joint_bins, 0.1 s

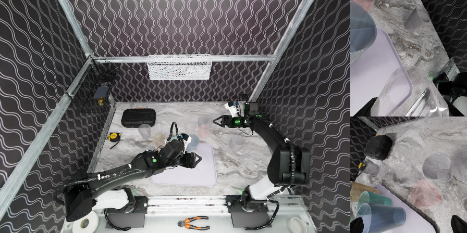R joints -3 92 70 -32 -48 0, 395 -199 196, 43 72 -54, 40 -69 -60, 93. L joints -60 70 46 -11 8 -43, 176 -32 193, 30 -77 -56, -45 -64 62, 70. Camera -123 58 881, 63 0 -77, -1 -100 -1

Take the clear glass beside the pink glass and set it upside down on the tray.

125 135 137 121 134 114 255 122 135 132 126 120 133 178
